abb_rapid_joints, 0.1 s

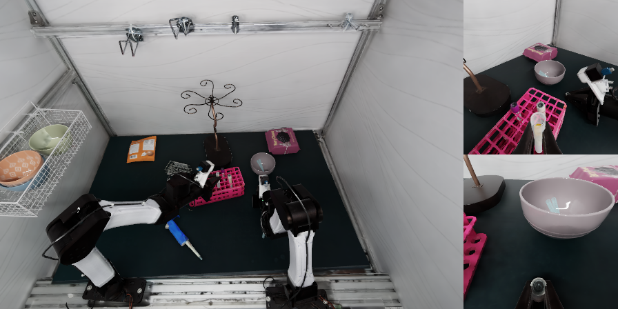R joints 16 119 29 70 5 3, 418 -197 12, 91 19 -36, 19 -98 -1, 14. L joints -41 98 46 36 2 1, 367 -16 157, 71 -65 -27, -67 -74 0, 11. Camera -112 -110 876, 64 5 -77, 6 -100 -1
T_ROB_R: MoveAbsJ [16.0,119.2,28.6,69.7,4.6,3.1], vmax, fine, tool0;
T_ROB_R: g_MoveTo 14.2;
T_ROB_L: MoveAbsJ [-40.6,97.7,46.5,35.6,1.6,0.9], vmax, fine, tool0;
T_ROB_L: g_MoveTo 11.2;

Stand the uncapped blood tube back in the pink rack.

T_ROB_R: MoveAbsJ [16.0,119.7,29.1,69.5,5.9,2.5], vmax, fine, tool0;
T_ROB_R: g_MoveTo 0.0;
T_ROB_L: MoveAbsJ [-40.9,98.1,46.0,36.6,0.4,0.7], vmax, fine, tool0;
T_ROB_L: g_MoveTo 0.0;
